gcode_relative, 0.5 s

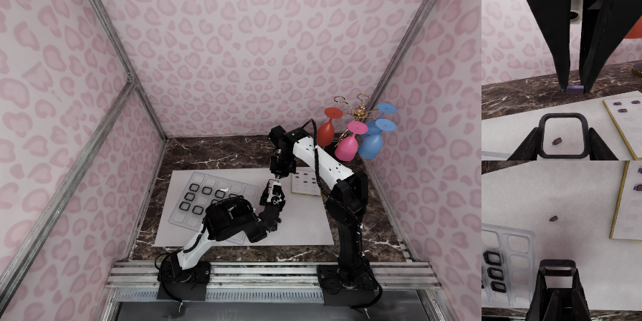R 360 -71 150, 2 12 -99, -11 -99 -13, 12. L 340 -52 96, 99 -13 -1, -13 -99 -11, 47. Camera -117 36 887, 60 6 -79, 4 -100 -5

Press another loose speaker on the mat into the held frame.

T1 G91 G1 X-7.9 Y4.1 Z-16.4 A0.0 B0.0 C-0.1 S0.0
T2 G91 G1 X0.2 Y0.1 Z-0.2 A0.0 B0.0 C0.0 S3.8
